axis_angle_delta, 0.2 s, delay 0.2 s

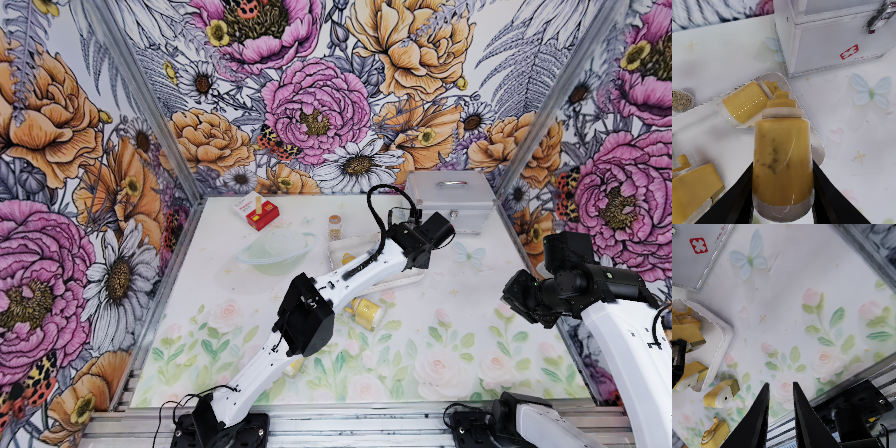R 220 -335 192, 35 0 -94, -66 -71 -25, 25. L 401 -146 123, 56 -15 -81, -24 -97 2, 48. Camera -62 58 798, 65 -1 -76, -1 -100 0

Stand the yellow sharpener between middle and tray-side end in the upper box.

right position: 0.0 0.0 0.0; rotation: -0.83 -0.53 -0.18 0.1; gripper: 2.5
left position: 0.2 0.1 -3.9; rotation: 0.72 0.70 0.00 1.7; gripper: 3.0
